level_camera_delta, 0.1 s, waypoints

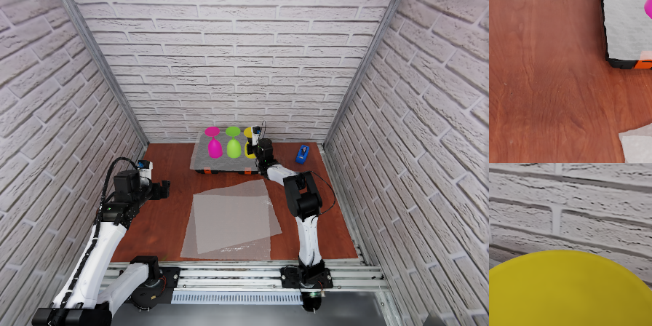R 41 684 728, -33 9 94, 94 -1 34, 22. L -353 654 422, 0 59 81, 100 0 0, 94. Camera 891, 1 78 63, 100 -1 0

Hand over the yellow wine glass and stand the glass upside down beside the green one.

R500501499501501500563 L500500500501499499499
